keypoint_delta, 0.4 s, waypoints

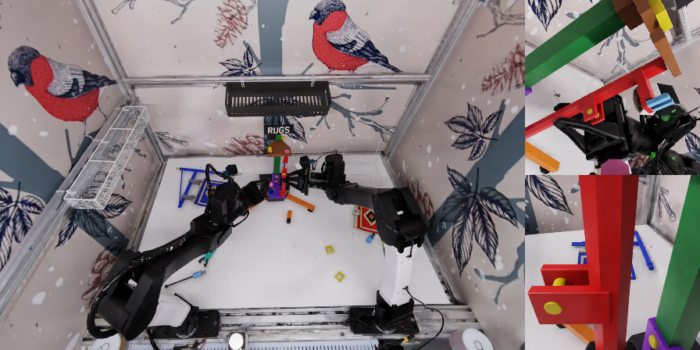R 84 699 575, -96 16 22, 22 -1 98, 13. L 5 613 486, 65 12 75, 48 -83 -28, 14. Camera 876, -1 76 65, 100 1 0

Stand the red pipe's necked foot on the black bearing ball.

R500500500503500513497500487 L555394492416536551414499538
